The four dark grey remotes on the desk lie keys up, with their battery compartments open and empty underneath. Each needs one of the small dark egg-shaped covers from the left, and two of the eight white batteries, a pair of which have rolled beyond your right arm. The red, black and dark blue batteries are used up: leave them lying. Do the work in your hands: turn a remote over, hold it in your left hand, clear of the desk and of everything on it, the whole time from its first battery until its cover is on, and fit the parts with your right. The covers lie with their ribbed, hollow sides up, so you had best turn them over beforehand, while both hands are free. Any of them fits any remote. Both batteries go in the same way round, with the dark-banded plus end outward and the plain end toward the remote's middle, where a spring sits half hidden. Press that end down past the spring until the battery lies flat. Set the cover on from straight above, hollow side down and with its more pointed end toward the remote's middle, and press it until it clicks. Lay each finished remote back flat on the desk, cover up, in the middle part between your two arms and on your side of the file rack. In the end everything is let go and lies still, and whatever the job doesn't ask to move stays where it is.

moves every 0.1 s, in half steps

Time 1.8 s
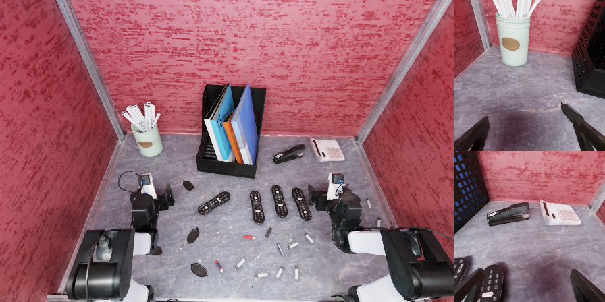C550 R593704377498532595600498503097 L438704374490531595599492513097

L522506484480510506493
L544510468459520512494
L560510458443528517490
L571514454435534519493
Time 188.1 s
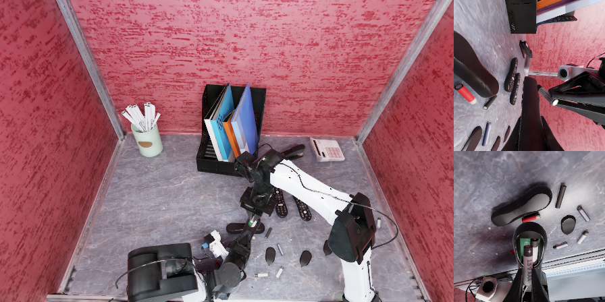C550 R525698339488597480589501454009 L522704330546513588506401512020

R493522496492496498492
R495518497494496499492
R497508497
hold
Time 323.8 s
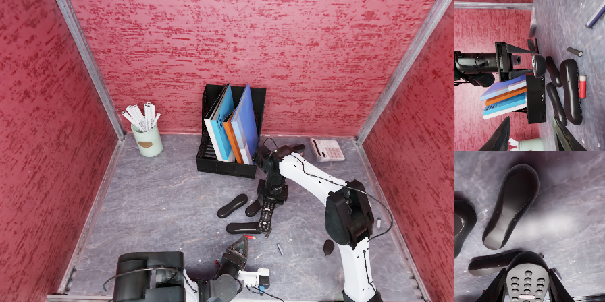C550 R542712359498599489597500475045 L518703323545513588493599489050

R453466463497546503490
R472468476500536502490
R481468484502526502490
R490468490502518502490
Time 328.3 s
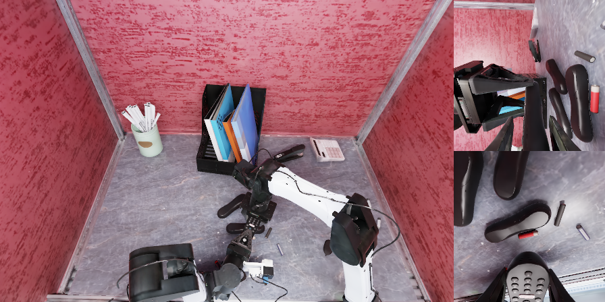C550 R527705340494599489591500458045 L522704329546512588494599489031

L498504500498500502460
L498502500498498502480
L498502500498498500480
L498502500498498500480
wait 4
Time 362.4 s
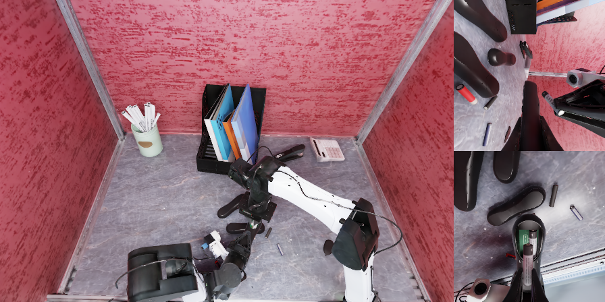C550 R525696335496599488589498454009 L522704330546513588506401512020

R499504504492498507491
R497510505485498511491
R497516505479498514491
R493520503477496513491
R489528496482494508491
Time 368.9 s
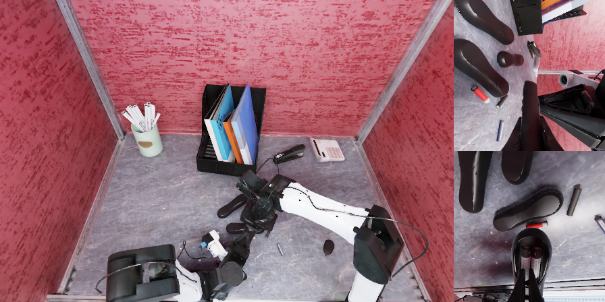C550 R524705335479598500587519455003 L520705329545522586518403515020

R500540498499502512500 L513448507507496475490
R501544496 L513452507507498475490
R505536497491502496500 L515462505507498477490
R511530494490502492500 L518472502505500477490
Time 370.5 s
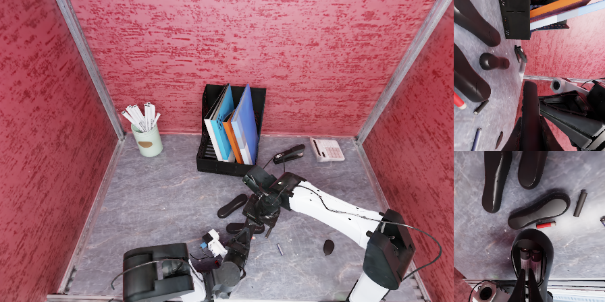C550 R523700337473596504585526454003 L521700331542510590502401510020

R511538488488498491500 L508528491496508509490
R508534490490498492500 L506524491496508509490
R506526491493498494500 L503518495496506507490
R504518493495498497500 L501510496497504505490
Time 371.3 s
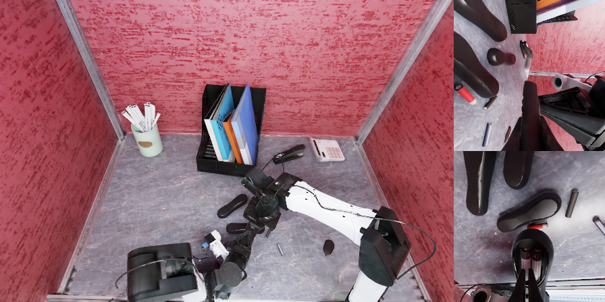C550 R525703336477597500586520453003 L522704330546514588507401512020

R497508497 L494500501
R496502499 L494496501
L493494503
L493494503
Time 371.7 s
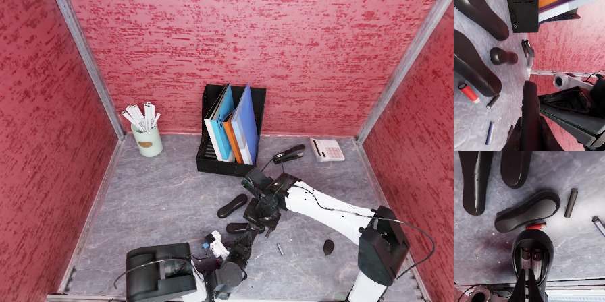C550 R525704336478597499586519453003 L522705330546515587508401513020

L494494501
L496494501
L495494503
L497494503
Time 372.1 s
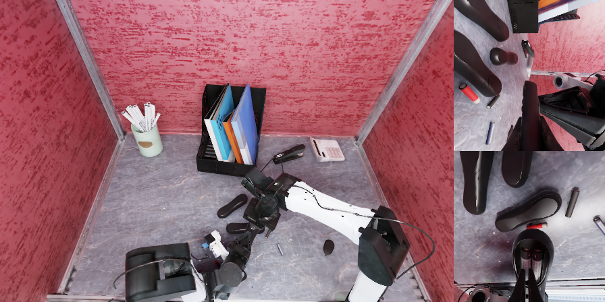C550 R525704336477597499586520454003 L522705330546515587508401513020

L498494502
R500490500 L498496502
R502480502 L498500502
R503452507496500491500
R505426507490498479500
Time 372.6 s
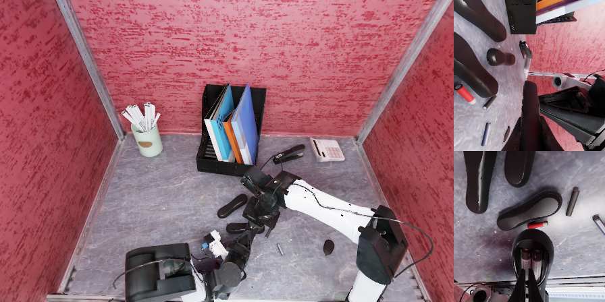C550 R525702336479598497587517454003 L522702330545512588504401511020

R507428508486496470500 L500508500
R512440501485496466500 L500522498498502510490
R570450488494498472500 L503538495496504518490
R622450483504500482500 L503544495493506521490
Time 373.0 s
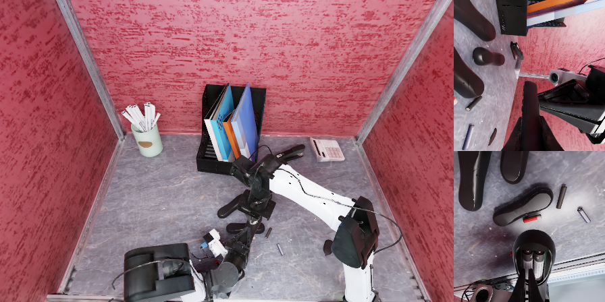C550 R525697336492599486590501455003 L522698330546507588497401510020

R666468480511502488505 L503546497493504521490
R685480486514504491505 L491542504495498522490
R683504494519504490513 L477540511496490520490
R657522503524500495512 L482536508496492518490
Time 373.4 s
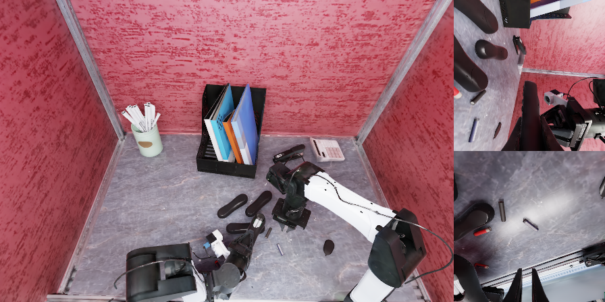C550 R554700330498599483587494452013 L524700329548509587500401511020

R643532510529496500518 L487530503497496516490
R639534517531496500512 L492524500497498512490
R634542522533494501518 L494514499498500508490
R632550524533492499512 L496508499
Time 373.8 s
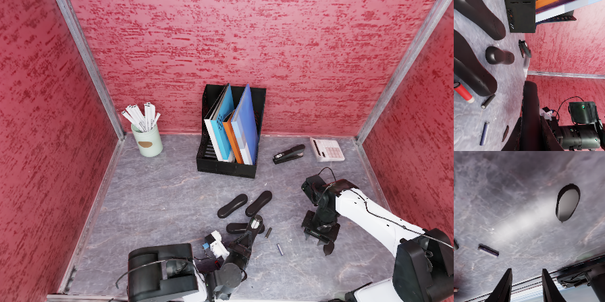C550 R575710326498599485586494449033 L523703330546513588505401512020

R611548528531490496518 L496504499
R591540534531490496512
R565524542532490495506
R552512542530492494500 L502496498
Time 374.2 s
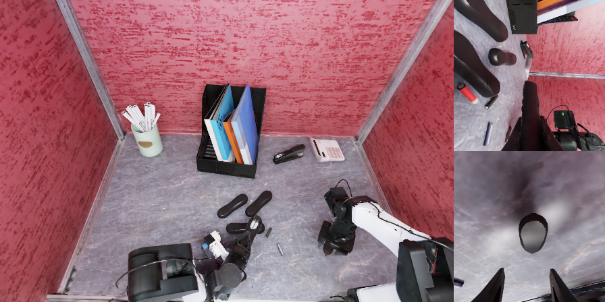C550 R591722324497599488586497450050 L522704330546514588507401512020

R540498541528494494500 L502496498
R532490540526496495500 L502496498
R523482536522496494500 L502496498
R516478532520498494500 L502496498
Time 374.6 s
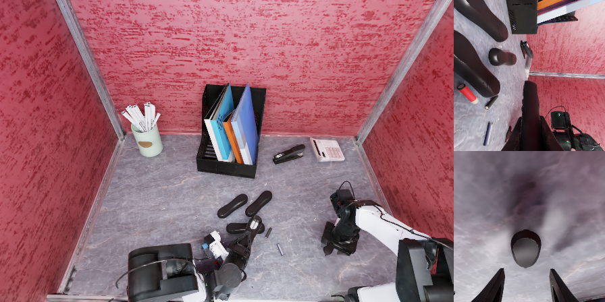C550 R594725325497600492588499452050 L522704330546514588507401512020

R512476529518500494500 L502496498
R513474527518502494500 L502496498
R513474525516502493500
R513474523516502493500 L502496498
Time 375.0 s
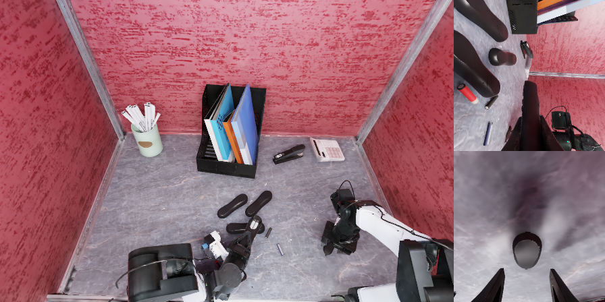C550 R594724326497600495588500453050 L522704330546514588507401512020

R512478521513502495500
R508484518509502496500
R505490515507502497500
R501492513
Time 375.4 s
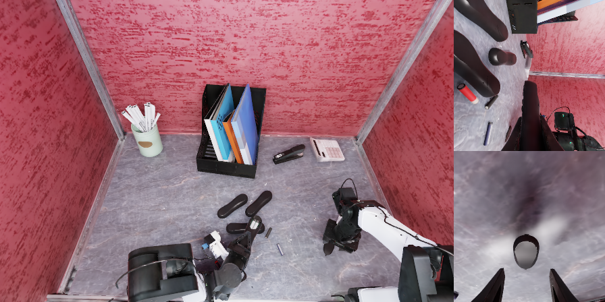C550 R596723328500600499588500452050 L522704329546514588507401512020

R500494508
R499496504
hold
hold
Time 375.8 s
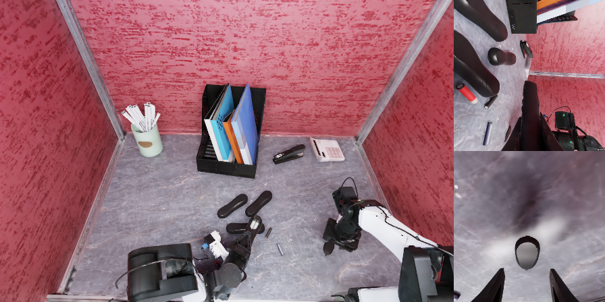C550 R596722329500600500588500452050 L522704329546514588506401512020

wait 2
R502524502500504502500
R505548505500508502500
R503556503498506502500
R500556492494504501500
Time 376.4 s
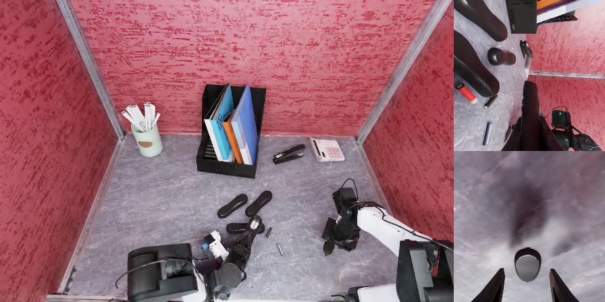C550 R596725330500600502587501450050 L522704329546514588506401512020

R498538491
R497526493
R496520489496502501491
R497520483494502501491
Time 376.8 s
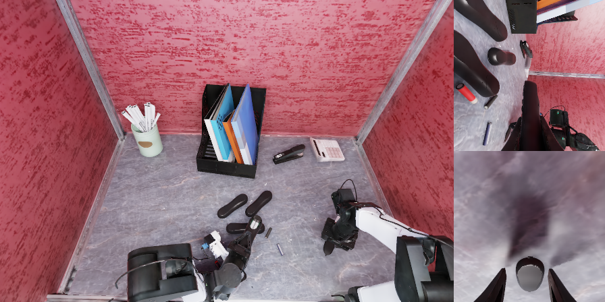C550 R596728332500600504586502450044 L522704329546514588506401512020

R496520479492500500495
R496520479492500500500
R498516481492500500500
R498508489
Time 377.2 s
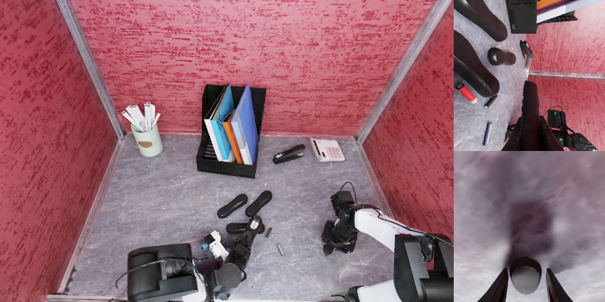C550 R596730330500600501586500449042 L522704329546514588506401512020

R499502496498500502460
R498502498500500502460
R498502498500500502467
R498500498500498502467
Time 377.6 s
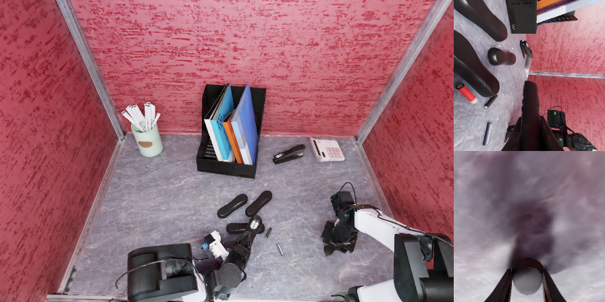C550 R596730330500600500586500449033 L522704329546514588506401512020

R498500498500498502467
R498490498
R497478497
R498460498
R498444500
R463412512500498502490
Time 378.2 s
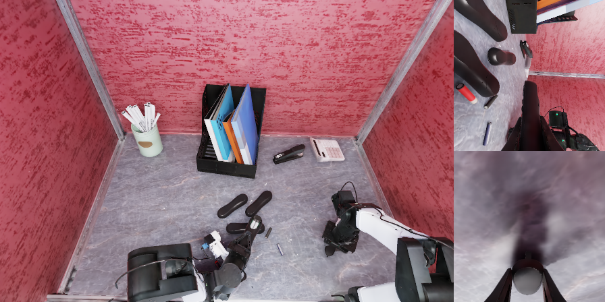C550 R596726329499600499586500449033 L522704329546514588506401512020

R424390521497496503490
R390380519491496504490
R381384509487502505490
R380402499481508504490
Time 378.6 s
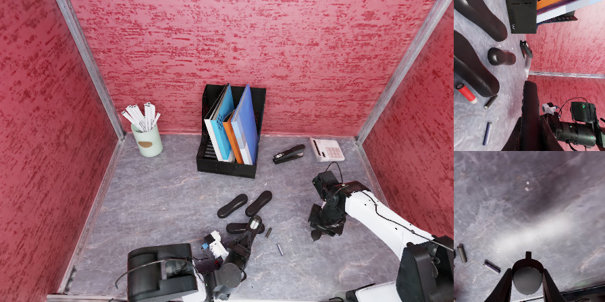C550 R578709336496600500590503456033 L522704329546513588506401512020

R379416493477510503490
R374420496477508503490
R373420500479508504490
R371428501481508502490
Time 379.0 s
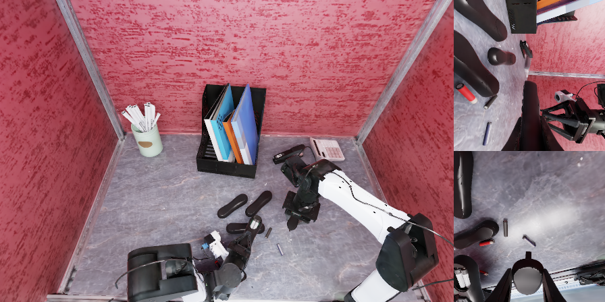C550 R555697339493600493590503457033 L522704329546513588506401512020

R369436501481508502490
R367466500479506502490
R366492504479506502490
R417512497484506499490
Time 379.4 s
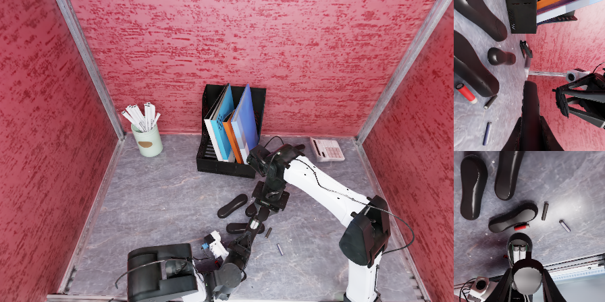C550 R532693343491599487590503457033 L522704329546513588506401512020

R463518490488506497490
R501508486493508496490
R508504491497506497490
R507500495
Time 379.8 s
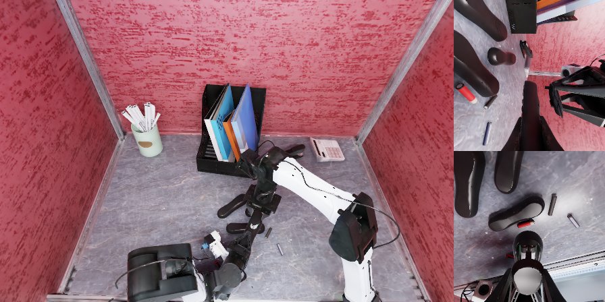C550 R529696341492598482590499456033 L522704329546513588506401512020

R504496499
R502490500
R502490500
R502490500
R502490500
R502490500
R502490500
R502492500
R502490500
R502492500
R502492500
R502492500
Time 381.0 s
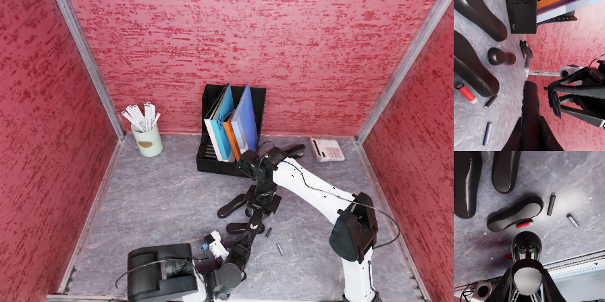C550 R529696341492598482589499455033 L522704329546513588506401512020

R500492500
R500494502
hold
hold
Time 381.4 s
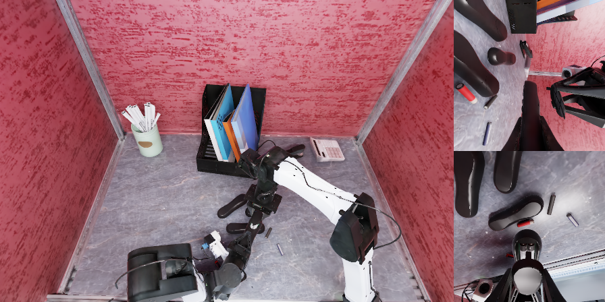C550 R529695341492598483589499455033 L522704329546513588506401512020

hold
hold
R500512500500498500504
R498518500
R498524502
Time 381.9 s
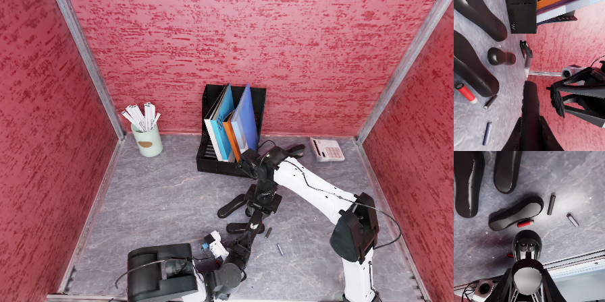C550 R529696341492598483589499455033 L522704329546513588506401512020

R498528502498496500500
R496528501
R496528499
R498532500
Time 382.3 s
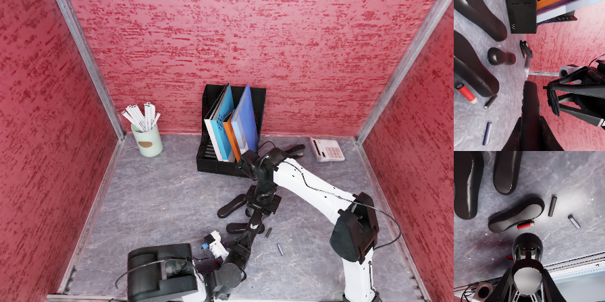C550 R529697341492598483589499455033 L522704329546513588506401512020

R498530498
R496526499
R496522499
R496520499
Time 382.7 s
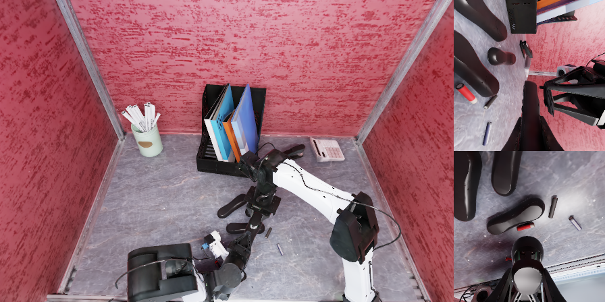C550 R529699341492598483589500455033 L522704329546513588506401512020

R498518498
R498518498
R498516498
R498512500
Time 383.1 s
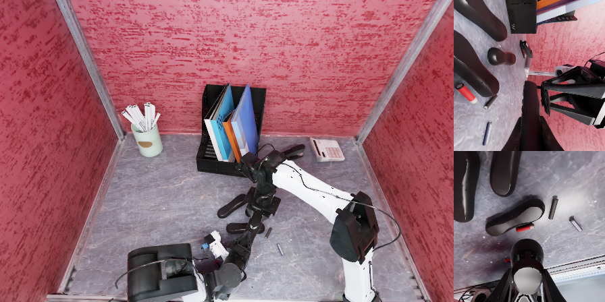C550 R529700341492598483589499455033 L522704329546513588506401512020

R498508500
R498506500
R498506498
R500506498
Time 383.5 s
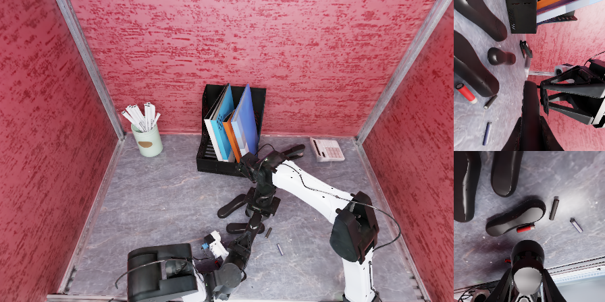C550 R529700341492598483590500456033 L522704329546513588506401512020

R500504500
R502504500
R500504500
hold
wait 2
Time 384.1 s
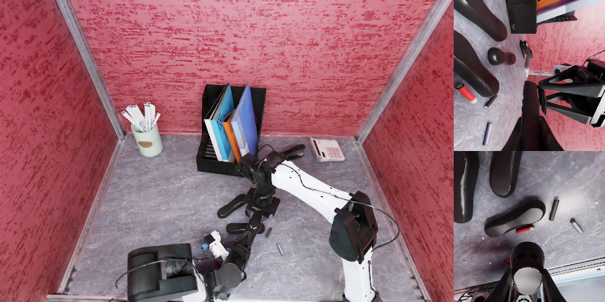C550 R529701341492598482590499456033 L522704329546513588506401512020

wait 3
R498500500
R498502500
R500504500
R498506500
R498508500
R500508500
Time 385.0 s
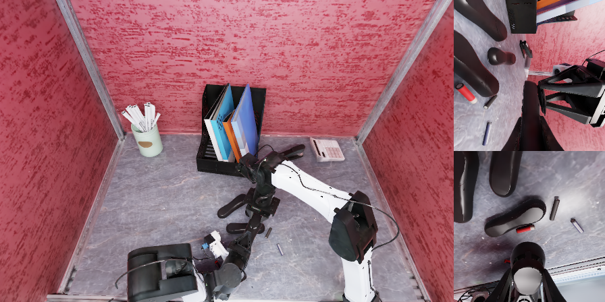C550 R529701341492598482590499456033 L522704329546513588506401512020

R500506500
R500506500500500500514
R500506500
R500506500
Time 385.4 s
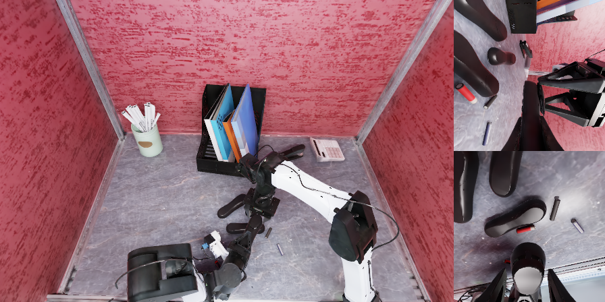C550 R529702341492598482590499456046 L522704329546513588506401512020

R500506500500500500491
R500502500502500500494
R498500500502500500494
hold
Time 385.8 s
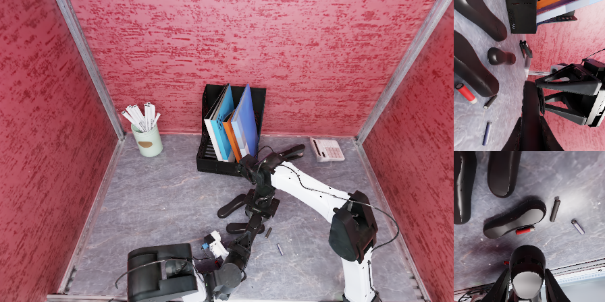C550 R529703341492598482590499456038 L522704329546513588506401512020

hold
hold
hold
hold
R500496500500500500540
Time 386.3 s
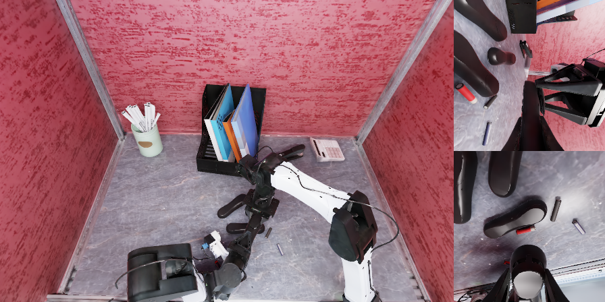C550 R528703341492598482590499456046 L522704329546513588506401512020

R502496500500500500540
R502496500500500500526
R502496500500500500505
hold
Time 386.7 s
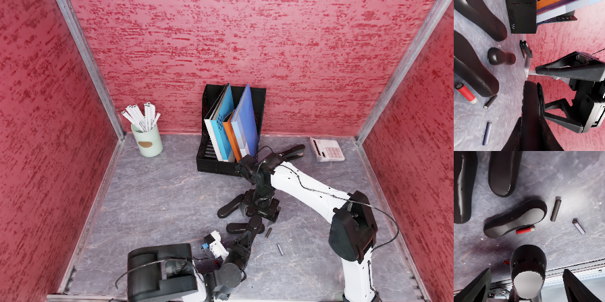C550 R528703341492598482590499456080 L522704329546513588506401512020

hold
hold
hold
hold
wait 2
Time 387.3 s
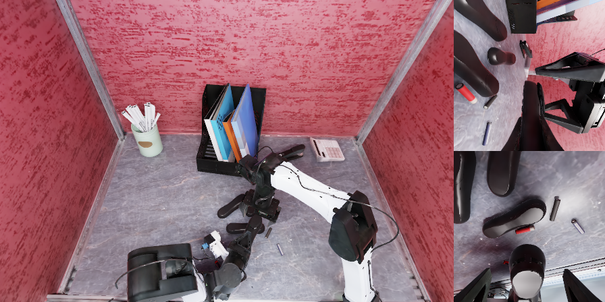C550 R529703340492598481590499456080 L522704329546513588506401512020

hold
R498498502
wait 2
R500504500499500494500 L500500500518504532490
R498510498497500485500 L500500500535508567490
R501518494497500477500 L500500500552514599490
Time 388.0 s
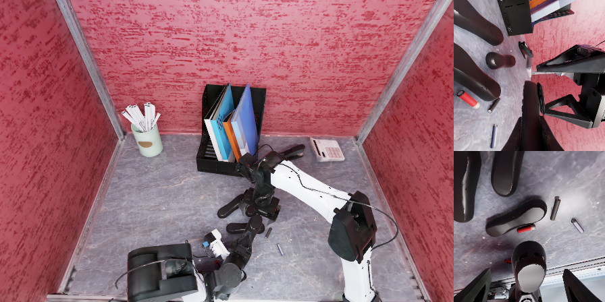C550 R528701341492598482590499457080 L522704329546513588517402506020

R504532489492500470500 L500502502558514613490
R511536486492502472500 L500502502548512592490
R513532488492502472500 L500502500548512592490
R515528489492502472500 L500502500549512596490
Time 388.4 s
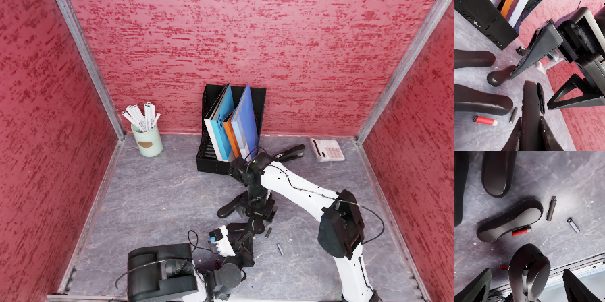C550 R527704340504598480590488458080 L522704329546513588563425478020

R512526490493502476500 L500502500545512585490
R513528486491502476500 L500502500544512583490
R515528485491500474500 L500502500542510583490
R512522490494500478460 L500504500532508562490
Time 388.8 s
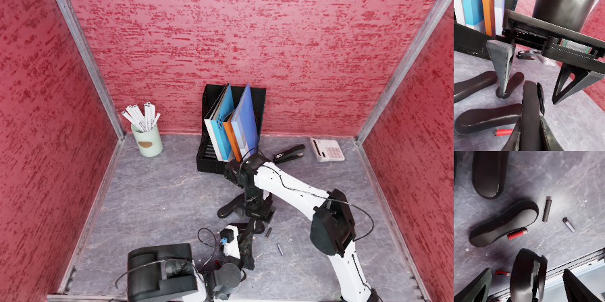C550 R527706340511597478589481458072 L522703329546513588583460462020

R512520490496500483460 L500506500520506541490
R514516491495502487460 L498506500510502522490
R514514493496502489460 L500506500505502513490
R511516494496502491467 L500506500503502507490
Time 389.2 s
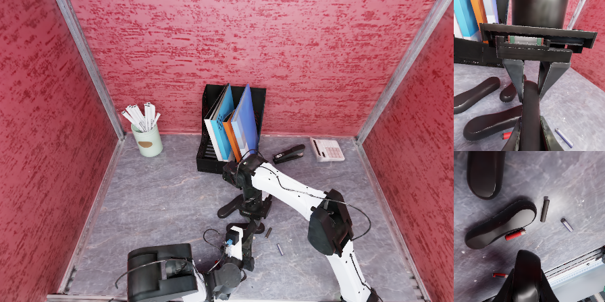C550 R528706339513597478588478458023 L523703329546513588586472458020

R509516494496502491477 L496506499501500506490
R509516494496502491477 L498506500501500506490
R509516494496502491477 L498506500
R509514494496502491490 L498506500
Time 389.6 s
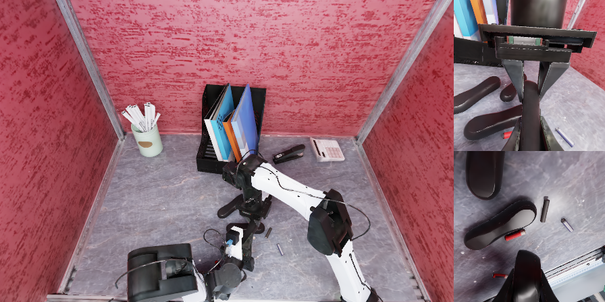C550 R528706339514596478588478458023 L523704329546513588587472458020

R509512494498500491490 L498504500
R509508496497500493490
R511504496497500493490
R511504496497500493490
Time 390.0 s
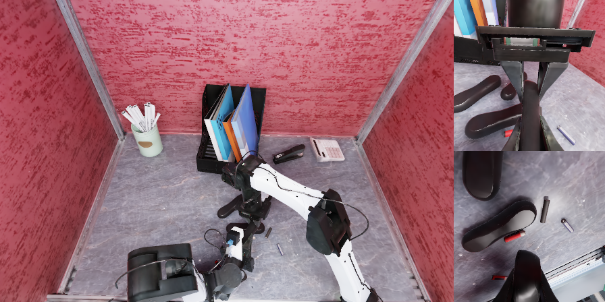C550 R528707339515596477588476458023 L523704329546514587587474458020

R509502496497500493490 L498496502
R509502496 L498496502
R511500496 L498494502
R511498496 L500492502
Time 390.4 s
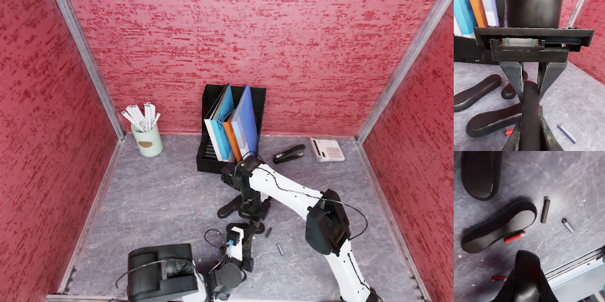C550 R527708339515596477588476458022 L522705329546515587587474458020

R511498496 L500492502
R511498496 L500494502
R511498496 L500492502
R509498496 L500492502
R509498494499500496530 L500492502
R509498494499500496530 L500494502
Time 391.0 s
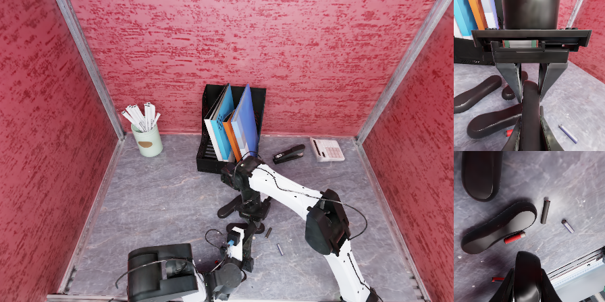C550 R528709339518596478587474458039 L522704329546514588587477458020

R509496494497500497524 L500494502
R498486489495500505500 L500504498495500495490
R494478489496500509500 L503510497493502496490
R492478488496500509500 L503512497493502496490
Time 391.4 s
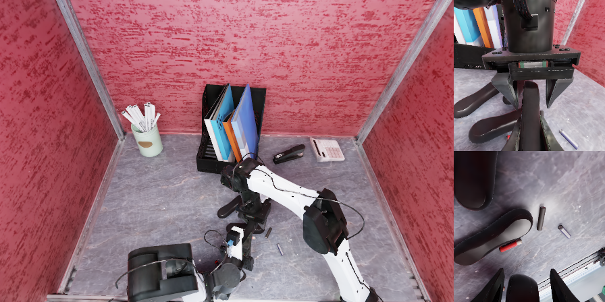C550 R529711339521595478586471458051 L522703330545511588588476458020

R492478488499500514523 L503512497477498464490
R494478491504502519523 L503512497461494434490
R495478495511502527512 L503510497447490403490
R484482509517502534500 L503510497437488384490
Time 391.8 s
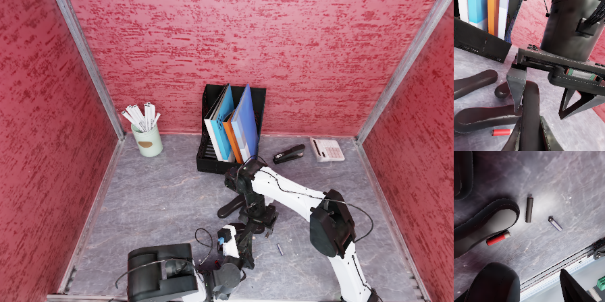C550 R533708334520595474586470458073 L523702329546511588575442468020

R467490530526502542500 L503510497433486375490
R455492539531500547500 L491518504428482376490
R448492542531500547500 L485526505433482392490
R448488544531498546500 L482532506438482407490
